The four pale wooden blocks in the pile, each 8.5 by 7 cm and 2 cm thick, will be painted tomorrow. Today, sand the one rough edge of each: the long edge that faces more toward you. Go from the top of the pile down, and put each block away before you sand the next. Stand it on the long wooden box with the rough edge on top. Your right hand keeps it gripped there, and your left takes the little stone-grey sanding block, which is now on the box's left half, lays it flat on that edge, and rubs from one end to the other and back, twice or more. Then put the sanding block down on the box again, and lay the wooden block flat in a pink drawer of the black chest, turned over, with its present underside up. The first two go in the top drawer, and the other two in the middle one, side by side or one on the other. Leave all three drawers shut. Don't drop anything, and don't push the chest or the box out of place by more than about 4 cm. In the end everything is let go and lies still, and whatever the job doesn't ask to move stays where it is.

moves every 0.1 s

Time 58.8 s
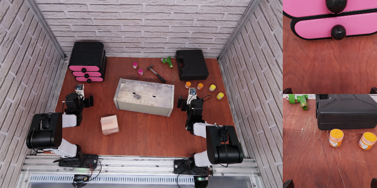C562 R575725368511542590599491492089 L414733377495549587599513499089

L500500499497500499492
L501501498495500498492
L500489504494500496487
L500474512496501494491
L499458520498501493487
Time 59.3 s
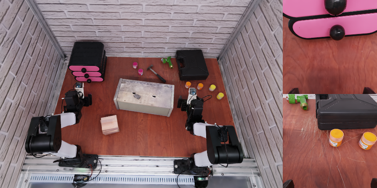C562 R575725368511542590599491492089 L414729379496553585599511498071

L498454520498500492492
L497455519496500492491
L497456518496500492495
L497458517497500492500
L497457516498500493500
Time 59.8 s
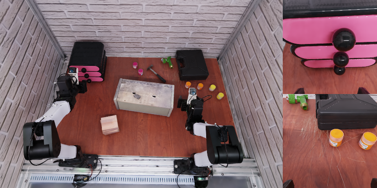C562 R575725368511542590599491492089 L412710389499552585600504498060

L497464513500500494500
L497469511502500496500
L498483506501500497500
L499492502
L499494502
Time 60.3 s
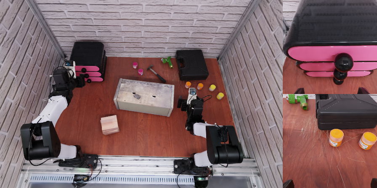C562 R575725368511542590599491492089 L412702392501552586600501498060

L499493502
L499492503
L498491503
L498492503
L499494502
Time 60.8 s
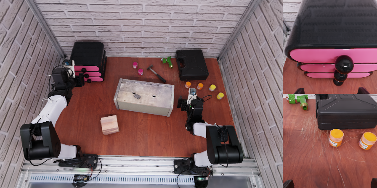C562 R575725368511542590599491492089 L411700393501551586600500498060

L500498501
hold
hold
hold
L501490508508499501500
L502482516517499501500
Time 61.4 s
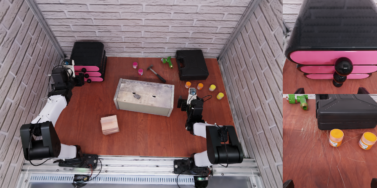C562 R575725368511542590599491492089 L411699394502548588600500498060

L507486522525499501500
L510497523528499501500
L514516521522500501500
L513519520517500501500
L507511518511499501500
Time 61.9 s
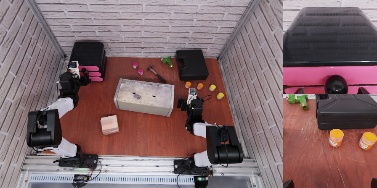C562 R575725368511542590599491492089 L416704402503529596600500497060

L503507515507499501500
L501503510504499500500
L501501509503499500500
L501498506
L501497504
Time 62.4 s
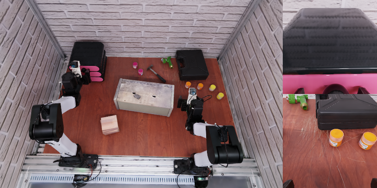C562 R575725368511542590599491492089 L416706405503526596600499497060

L502499502
L502500501
L502500501
L502500501
L501501501
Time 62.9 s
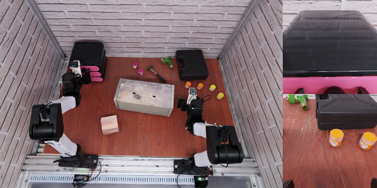C562 R575725368511542590599491492089 L416705405503525597600499497060

L500502501
L500503500
L500502500
hold
hold
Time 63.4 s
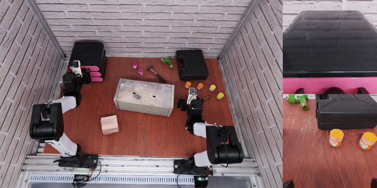C562 R575725368511542590599491492089 L416706405502525597600500498060

hold
L500501499499500500460
L500501499499500500460
L500501499499500500476
L499501499499500501488
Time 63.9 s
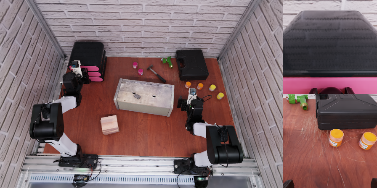C562 R575725368511542590599491492089 L417706405503525597600500497030

L499501499499500500488
L499501499499500500488
L499501497
L500501496
L501501491
L501501486
L500502482
L500502480
L501502484
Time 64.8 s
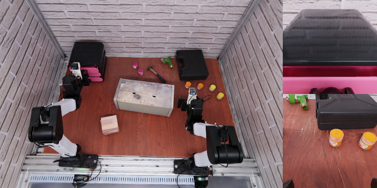C562 R575725368511542590599491492089 L417706402502525597600500498031

L500502487
L500502491
L500502493
L500502494
L500502494
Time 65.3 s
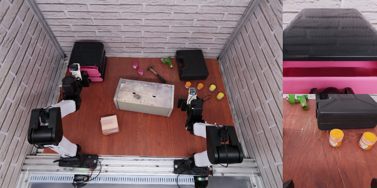C562 R575725368511542590599491492089 L417706400502525597600500498031

L500502494
L500502495
L500502497
L500502499
L500502499
hold
L500502499
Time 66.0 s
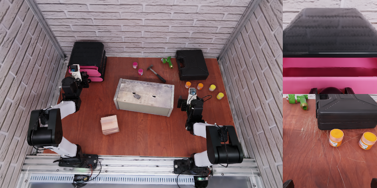C562 R575725368511542590599491492089 L417706399502525597600500498031

hold
hold
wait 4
L501508497495500500490
L501515493491501500490
L500519484485501500490
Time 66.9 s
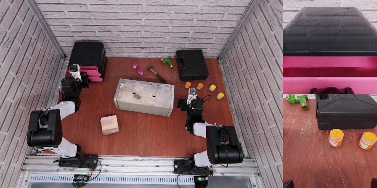C562 R575725368511542590599491492089 L417706398503526596600500497031

L500523475481501500490
L500524464479501500490
L500524456478501500490
L501524451478500500490
L501524449478500500490
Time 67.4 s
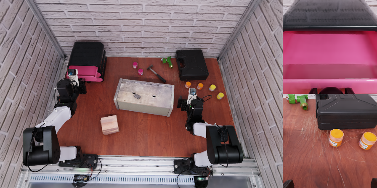C562 R575725368511542590599491492089 L416706385503541591600499497031

L501523450479500500490
L501521451480500500490
L501517458483500500490
L500513464486500500490
L500508476490500500490
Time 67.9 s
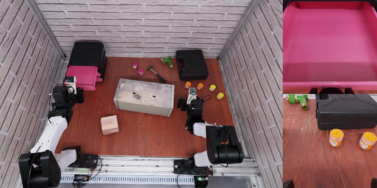C562 R575725368511542590599491492089 L416706370503553585600499497031

L499504485494500500490
L499504493496500500490
L499504497
L500504498
L500504499
L500504499
L500504499
L500504499
L500504499
L500503499
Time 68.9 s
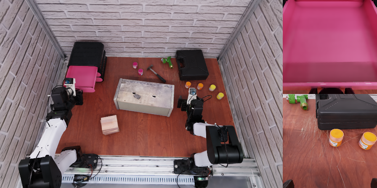C562 R575725368511542590599491492089 L415706368503555584600499496031

L500503499
L500503499
L500503500
L499502500
L499502500
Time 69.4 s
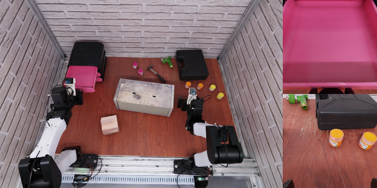C562 R575725368511542590599491492089 L415706368504555583600499496031

L499502499
L500502499
L500502499
L500502499
hold
L500502499
L500502499500500500528
L500502499500500500528
L500499501501500501519
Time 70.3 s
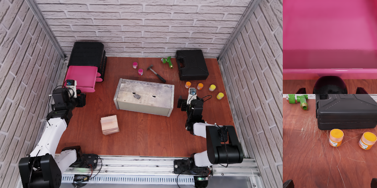C562 R575725368511542590599491492089 L416712365504562578600498496057

L499485508507500501500
L499480510509500502500
L498480510509499501500
R501501494496500500500 L499482505507500501500
R501502488492499500500 L500484499504500501500
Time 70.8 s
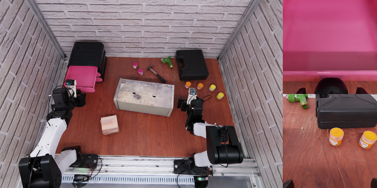C562 R575726367512544589599491492089 L415710366503560580600499497057

R503486482491499500493 L502484491501501500500
R505470479492499500493 L504484484499503500500
R505452480495499500493 L510485477497510501500
R505443481496498500500 L517487472496517502500
R501442484498495498494 L526497466493527503500
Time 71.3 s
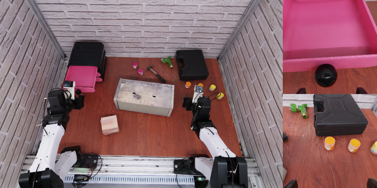C562 R577710362512544589599491491080 L417704360506558581600502491057

R498444486499492497500 L533505461491536504500
R483453493502483492494 L537512458490541505505
R472459500506475487500 L539513456490543505505
R458468504509467483495 L540512455490544505511
R451472507512463480500 L539510455491544505509
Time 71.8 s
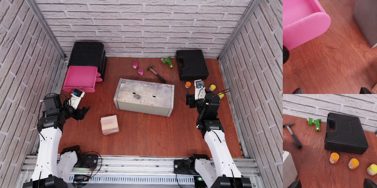C562 R571691360496538592597479512071 L427707345534568564584508447067

R447471505516462479495 L537510456491543505514
R444469504520461479500 L535511456490543504510
R445468500524461479494 L533513459489543504514
R447468497526462479500 L531513460489543504509
R448472492528463479494 L529512463490540503505
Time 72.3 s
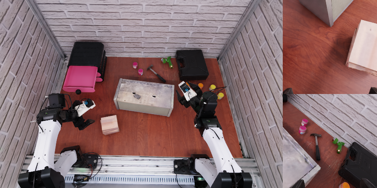C562 R554686361463526589575452546063 L437712333551579534547507412087

R449476487529463480500 L527511466490536502500
R451481482530464481500 L522506473492527500500
R453487478531465481500 L517503480492519499500
R455491474532466482500 L510500486494510498500
R457492471534467483500 L506499489495505498500
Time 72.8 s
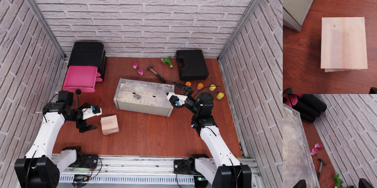C562 R539682356435513575543425550061 L443716327555582514520503402087

R460494467535467484500 L504498490495502498500
R463496465536468485500 L504498491495501498500
R466499462537469487500 L504497491495501498500
R469502460537470489500 L504497491495501498500
R473506460535472490500 L504498492496501498500
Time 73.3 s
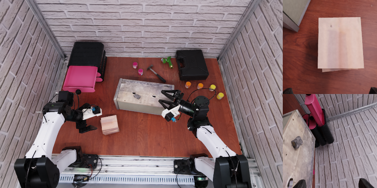C562 R527685345413503549512405527061 L443715326555582513519502402087

R477507462533473492500 L503499494497501498500
R483507471524480494500 L503499497498500498500
R487508479515486496500 L502499499
R492504486508491498500 L502499500
R495502491504494499500 L502499501
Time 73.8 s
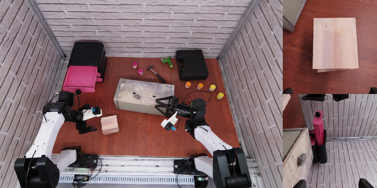C562 R521688336404500529501400502061 L443715325556582510519499402087

R497502495501496500500
R497503496
R498503497
R498503497
R498502497
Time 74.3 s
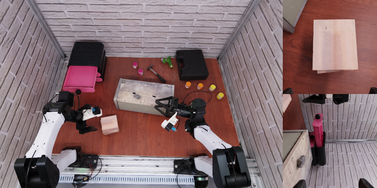C562 R520688335404499527501400500061 L444715325557582510518499402087

R498502498
R499502499
hold
hold
hold
hold
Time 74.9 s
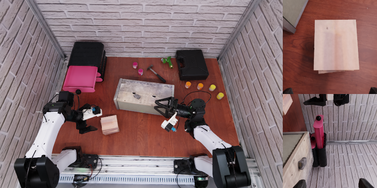C562 R520688335403500526501400501061 L444715325557582511519500402087

L501499498
L503498497499499500500
L506496496
L507494495
L506494496500500500500
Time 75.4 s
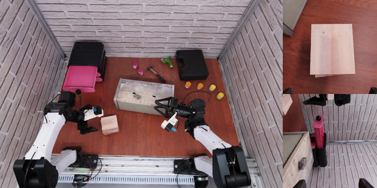C562 R520688335403500526501400502061 L446714324557581509518499402087

L505494497501501500500
L502496498
L501496499
L500496500
L500496500
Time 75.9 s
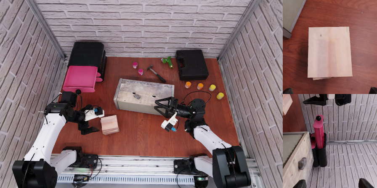C562 R520688335403500526501400502061 L447714323558581509517498402087

L500496500
L499496500
L499497500
hold
hold
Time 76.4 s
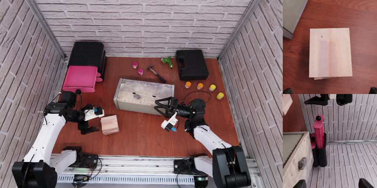C562 R520688335403500526501400502061 L447713323558581510517499402087

hold
hold
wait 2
L504503506501497501500
L508505511502495501500
L517512514502495501500
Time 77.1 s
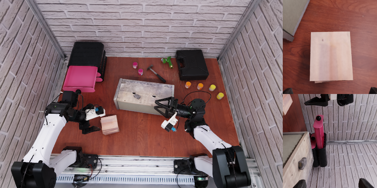C562 R520688335403500526501400502061 L449712324558581511518500402087

L523519515502494501500
L523526511500495501500
L520527510500496502500
L513524511500496502500
L510523509500497502500
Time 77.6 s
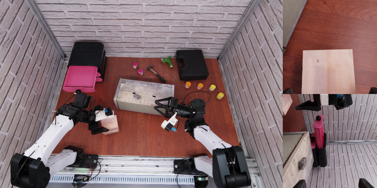C562 R520688335403500526501400502061 L458719325558581509517499402087

L506521507501497502500
L506521505501497502500
L504518503500498502500
L502516502
L500512502
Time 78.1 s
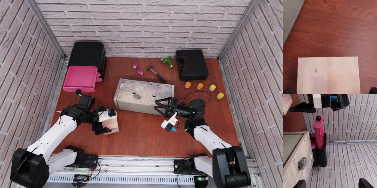C562 R520688335403500526501400502061 L461723325558581509518498402087

L499511501
L498509502
L498509501
L497509501
L497509501
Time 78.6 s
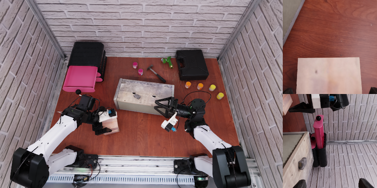C562 R520688335403500526501400502061 L461724326558581510518499402087

L498508501
L499505501
L499502501
hold
hold
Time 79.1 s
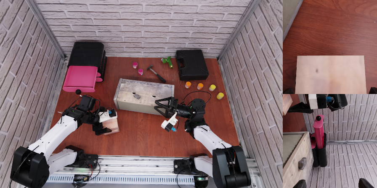C562 R520688335403500526501400502061 L460726326556582510519499402087

hold
L500500499499500500467
L500500499499500500467
L500500499499500500482
L500500499499501500483
L500500499499501500483
hold
L500498496498501500490
L499495494497501501490
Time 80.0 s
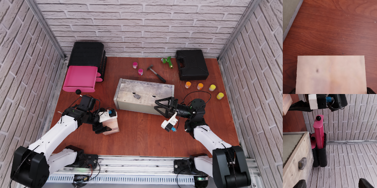C562 R520688335403500526501400502061 L460726326556582510519499402072

L499486492496501501490
L499477490495502501490
L501461493496505501490
L505448496499508500490
L512436503501511498490
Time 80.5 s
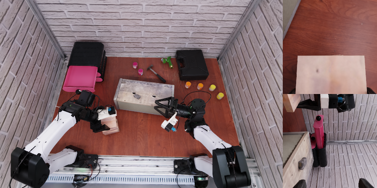C562 R520688335403500526501400502061 L460715325554584504516494401072

L517432505501513498490
L527435509501514498490
L535439512501514497490
L543451514501514496490
L548461518501514496490
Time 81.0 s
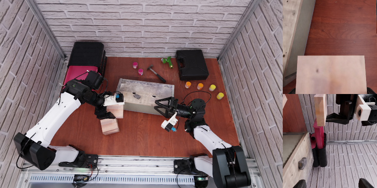C562 R520688335403500526501400502061 L473693332554584496499496400072

L553475519501514496490
L556483520501514496490
L554488519501513496490
L551489519502513495490
L541488515502510495490
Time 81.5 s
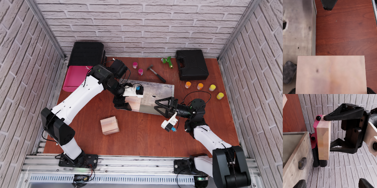C562 R520688335403500526501400502061 L492691340552585487483495402072

L531487511502508494490
R494499503501502500500 L518486504502505494490
R489499507501503500500 L510485499502503494490
R477499510 L507486496501502495490
R469498514501503500500 L507486497501502495490
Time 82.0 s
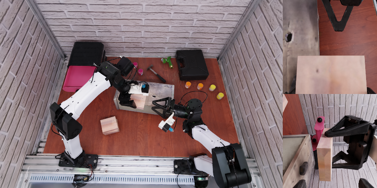C562 R515690335403501524500400504061 L498692343551585485479495402072

R464494515502502500500 L507486497502502494490
R465491515504502500500 L507486498502502494490
R474491513504502501500 L506488499502502495490
R482492509503502501500 L505488500502502495490
R491493508503502501500 L503491500502501496490
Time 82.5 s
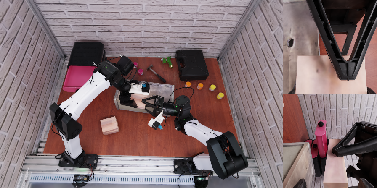C562 R504691337403502523499400504061 L500689343554583484477496403072

R495491506503502501500 L501495500
R497491506503502501500 L500498500
R497492505503501501500 L499498499
R497492504503501501500 L499498499
R497491504503501501500 L498499499
